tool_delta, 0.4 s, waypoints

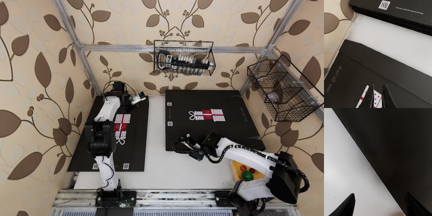R 203 780 356, 5 91 41, 48 -38 79, 72. L -158 726 615, 43 79 43, 43 24 -87, 11. Camera 885, 1 77 64, 100 -1 0

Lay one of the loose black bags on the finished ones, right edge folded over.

R568485500490505467496 L509507504488500507498
